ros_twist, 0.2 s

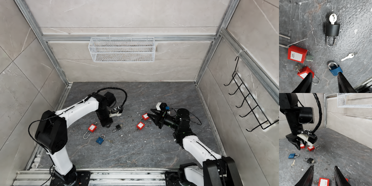R 294 -130 219, 52 85 -12, 85 -53 -4, 32. L 291 145 96, -3 2 -100, -85 -53 1, 46. Camera -120 -65 880, 65 0 -76, 0 -100 0

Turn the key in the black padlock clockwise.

right_twist: {linear: {x: 0.000, y: 0.000, z: 0.000}, angular: {x: 0.00, y: 0.00, z: 0.00}}
right_gripper: {position: 0.033}
left_twist: {linear: {x: 0.000, y: -0.001, z: 0.000}, angular: {x: 0.00, y: -0.02, z: 0.00}}
left_gripper: {position: 0.046}
